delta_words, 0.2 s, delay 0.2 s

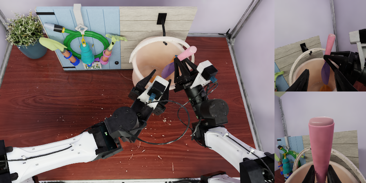R 169 547 384, -42 -33 84, 87 12 48, 19. L 94 516 296, 51 -10 86, 85 19 -48, 46. Camera 861, 5 90 44, 100 -5 0

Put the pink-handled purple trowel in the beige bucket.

R down 7 near 2 tipaway 1 close 19 L open 1
